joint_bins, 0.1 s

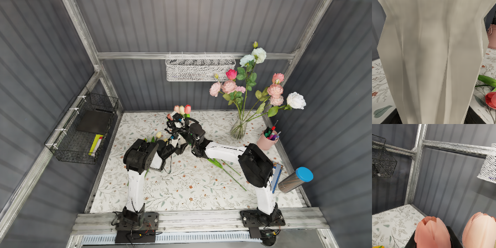R joints 47 119 82 45 7 -15, 429 142 294, 75 64 14, 61 -76 23, 26. L joints -18 125 41 77 33 3, 423 74 80, 63 -77 -10, -77 -64 2, 61. Camera -110 74 887, 64 -1 -77, -2 -100 0

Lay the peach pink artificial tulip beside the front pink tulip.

129 126 137 117 129 128 57 128 128 128 128 128 128 153
